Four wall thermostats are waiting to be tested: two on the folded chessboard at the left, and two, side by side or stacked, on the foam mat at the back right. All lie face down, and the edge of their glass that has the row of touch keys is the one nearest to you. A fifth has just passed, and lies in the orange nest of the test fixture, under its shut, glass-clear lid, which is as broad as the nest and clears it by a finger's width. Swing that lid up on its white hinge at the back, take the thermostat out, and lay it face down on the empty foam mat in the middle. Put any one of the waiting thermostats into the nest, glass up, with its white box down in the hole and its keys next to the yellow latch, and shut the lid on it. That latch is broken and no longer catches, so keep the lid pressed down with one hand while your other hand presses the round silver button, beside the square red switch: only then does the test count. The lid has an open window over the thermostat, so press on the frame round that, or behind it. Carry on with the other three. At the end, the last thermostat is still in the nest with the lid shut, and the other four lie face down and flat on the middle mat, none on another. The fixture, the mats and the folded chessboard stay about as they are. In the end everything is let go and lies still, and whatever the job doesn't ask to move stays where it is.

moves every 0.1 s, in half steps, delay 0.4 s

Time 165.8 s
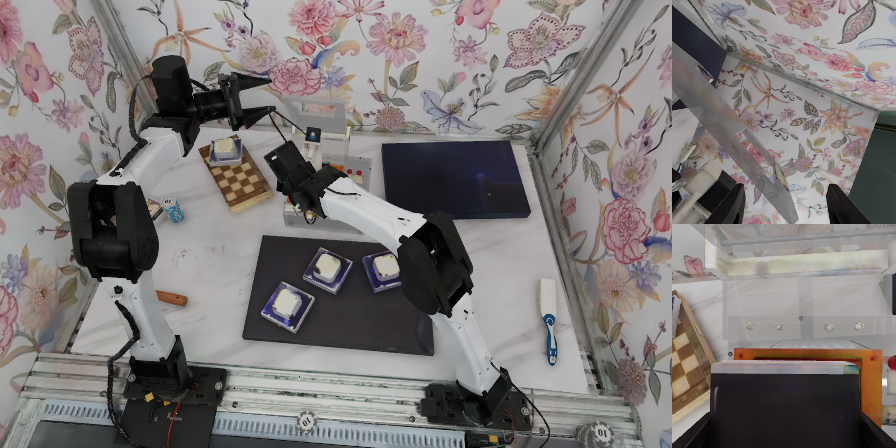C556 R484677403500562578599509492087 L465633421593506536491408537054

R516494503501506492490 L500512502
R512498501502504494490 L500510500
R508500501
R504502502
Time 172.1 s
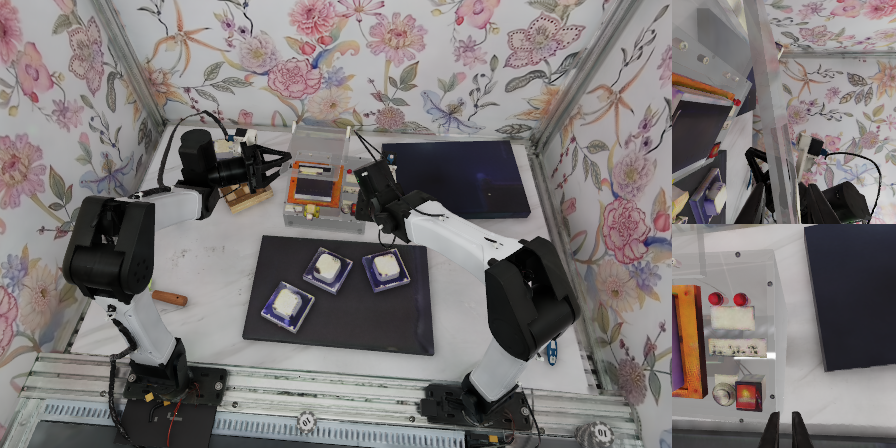C556 R521681388496572569599512493000 L473663400594507534509401496027

R502504500 L489558513537502511500
R486506501496500498500 L491558517535502509493
R470508502494500498500 L493558517531502510493
R446514506490502499500 L495542516525502508500
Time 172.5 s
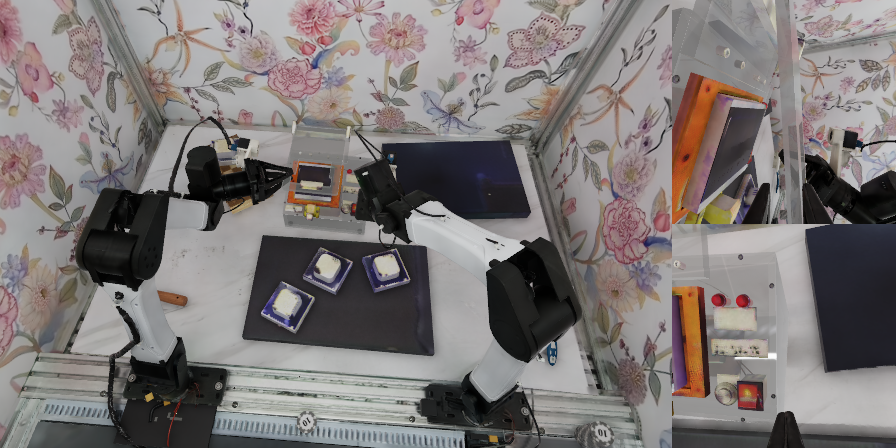C556 R521681388496572569599512493000 L473674400594508534515403482022

R432520509486502497500 L495530516521502507500
R446526508486504495500 L495514516516502503500
R464532505485506493500 L495512516512500501500
R476532504487508493500 L495516514508498501500
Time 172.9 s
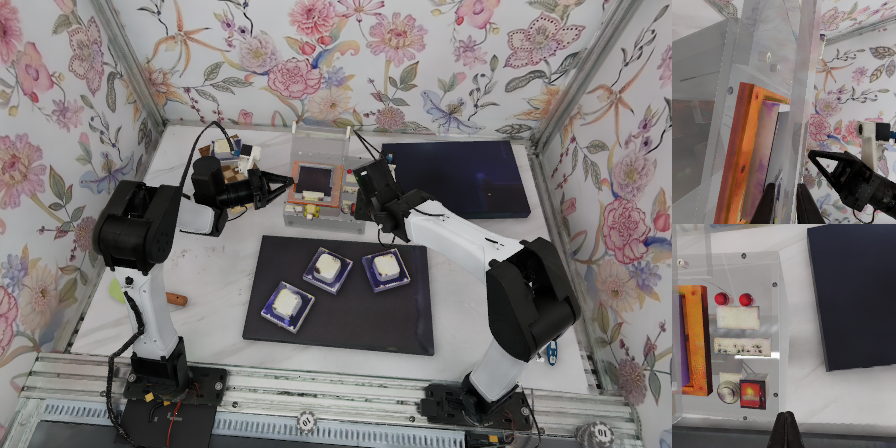C556 R518680388495573568599512495000 L472683402594508534518406472016

R477530508490508495500 L493520515
R476530506490508495500 L493524515
R480526505492506495500 L493526515
R486526507494506494500 L493526515496496502500
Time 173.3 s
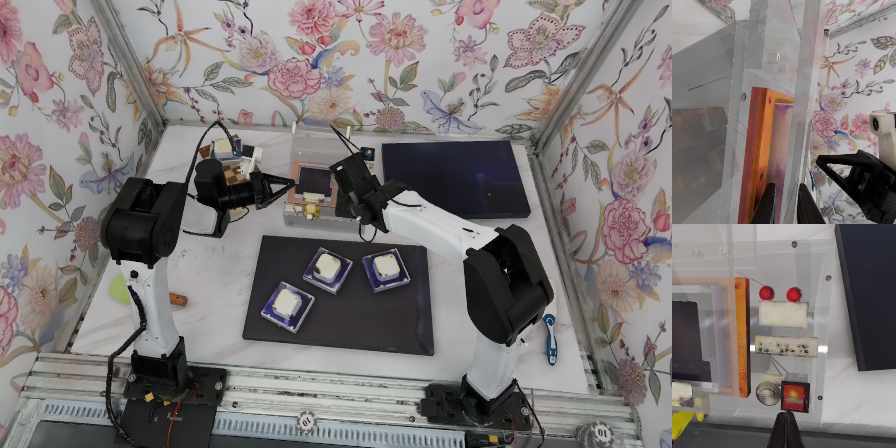C556 R509682389494576564599512495000 L473684403594506533518408465016

R492528507494506494500 L493526515494494502500
R495530508494506494500 L493526515492494503500
R495532510494506494500 L493526515492494503500
R495528508494506494500 L493526513492494503500
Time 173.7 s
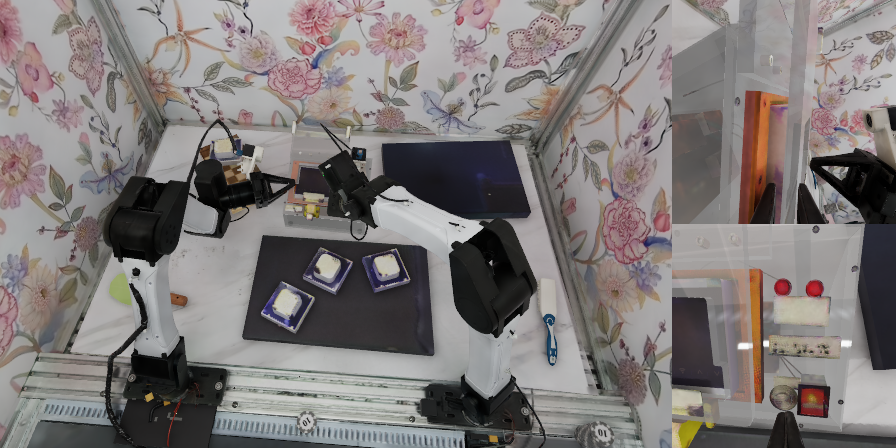C556 R505684390494578562599512494000 L473684403595504531517409461016

R496522506496504494500 L493526513492492503500
R498516504496504494500 L493526513490492503500
R500514502496504496500 L493526513490492503500
R500514504498504496500 L493526513490492503500
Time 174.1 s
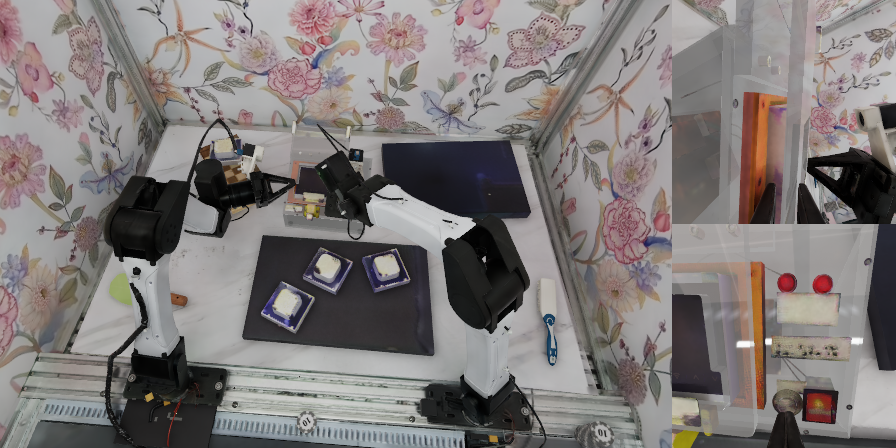C556 R505686391496579561599511493000 L473684404595504530516410460016

R500516502498504496500 L493526513490490503500
R500514502498504496500 L493526513490490503500
R500510502 L493526513490490503500
L493526513490490503500
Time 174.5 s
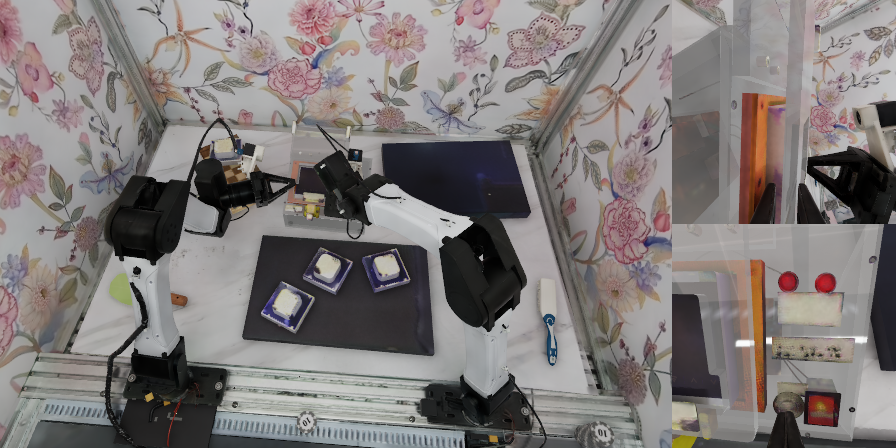C556 R505687391496580560599510493000 L473684404595504530516410460016

L493526513490490503500
L493526513490490503500
L493526513490490503500
R500506500498500498500 L493526513490490503500
